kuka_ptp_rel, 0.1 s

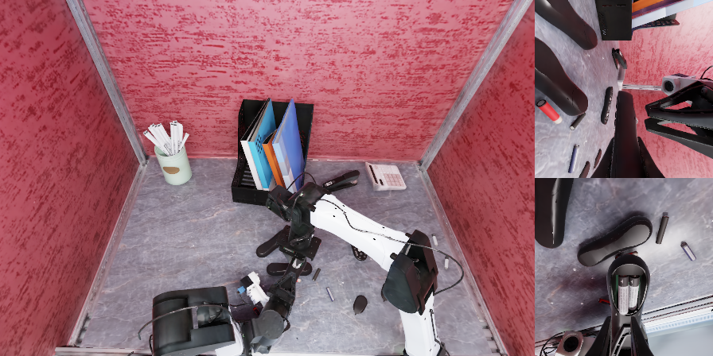R joints 47 119 110 -84 -9 74, 245 -7 140, -15 6 -99, -46 -89 2, 17. L joints -76 104 18 75 -47 -99, 205 2 109, 88 -46 -12, 11 -6 99, 20. Camera -111 81 910, 65 -1 -76, -1 -100 1

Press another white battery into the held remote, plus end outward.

R: PTP_REL {A1 0.08, A2 -0.06, A3 -0.06, A4 0.21, A5 0.08, A6 0.03}
R: GRIP(16.7)
L: GRIP(0.0)
